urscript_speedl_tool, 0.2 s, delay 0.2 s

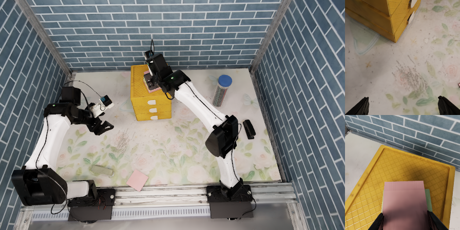R -83 701 600, -33 65 68, 89 -2 45, 50. L -288 785 425, 46 83 32, 59 -2 -81, 84. Camera 986, 0 87 50, 100 0 0

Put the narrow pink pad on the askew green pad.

speedl(in_tool([-0.027, -0.002, 0.016, 0.02, -0.03, 0.01]), a=5) # right
rq_move(233) # right
speedl(in_tool([0.000, 0.000, 0.000, 0.00, 0.00, 0.00]), a=5) # left
rq_move(27) # left
